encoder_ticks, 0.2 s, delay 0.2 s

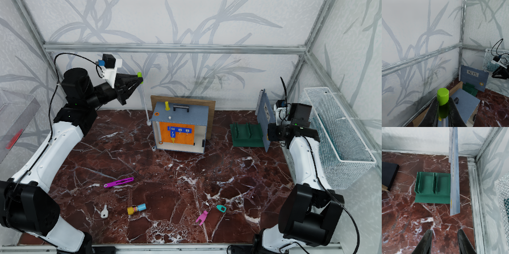R joints -17 85 74 -35 -9 -17, 408 -398 236, 71 -4 -71, 2 -100 8, 29. L joints -9 90 88 3 43 -1, 442 117 454, 61 -79 1, -79 -62 -1, 12. Camera -151 -43 902, 65 -2 -76, -1 -100 2
1856,3020,2894,1646,1940,1857,29,1949,3070,3053,2087,2537,2033,12

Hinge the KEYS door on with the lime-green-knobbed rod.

1833,3059,2906,1691,1936,1852,30,1949,3070,3053,2087,2537,2034,0
